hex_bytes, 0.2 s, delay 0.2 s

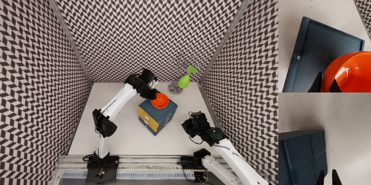R 288 744 310, -21 82 54, 51 56 -66, 9. L 91 614 450, 54 83 17, 76 -39 -52, 11. Camera 889, -1 78 63, 100 2 0

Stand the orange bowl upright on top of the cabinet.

8027FC7FE800800800E477EF7FE8197FF806808F45
